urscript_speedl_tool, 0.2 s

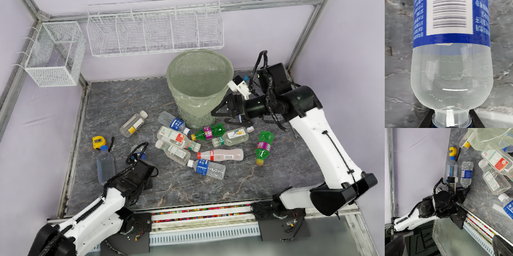R 79 583 363, -86 51 4, 51 84 20, 93. L -235 917 263, -11 89 45, 97 1 22, 28. Camera 940, -2 87 49, 100 2 0

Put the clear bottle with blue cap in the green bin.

speedl(in_tool([0.000, 0.000, 0.000, 0.00, 0.00, 0.00]), a=5) # right
rq_move(0) # right
speedl(in_tool([0.025, -0.005, -0.049, 0.00, 0.00, 0.00]), a=5) # left
rq_move(255) # left
